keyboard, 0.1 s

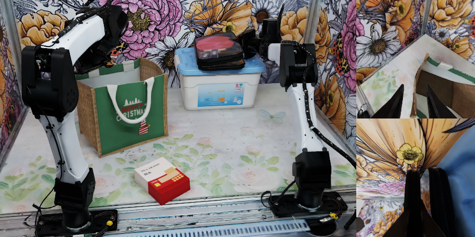R 215 484 1436, -67 11 73, 14 99 -2, 15. L -287 428 1026, -58 65 49, 63 -2 78, 43. Camera 717, 0 50 86, 100 0 0

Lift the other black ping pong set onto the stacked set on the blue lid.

R> x15
